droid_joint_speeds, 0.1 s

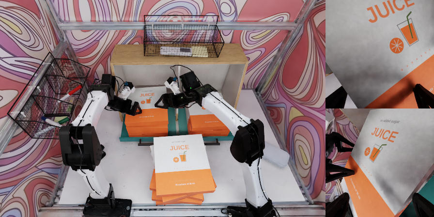R joints 34 127 122 -43 -35 17, 424 89 205, 14 77 -62, 54 -58 -60, 92. L joints 3 101 90 -58 29 19, 406 245 179, 34 -46 -82, -41 -86 31, 93. Camera -140 57 870, 63 4 -78, 6 -100 0

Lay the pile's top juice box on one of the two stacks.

[0.00, 0.07, -0.09, -0.07, 0.02, 0.04, 0.03, 0.00, 0.05, -0.17, 0.05, -0.01, -0.02, 0.04]
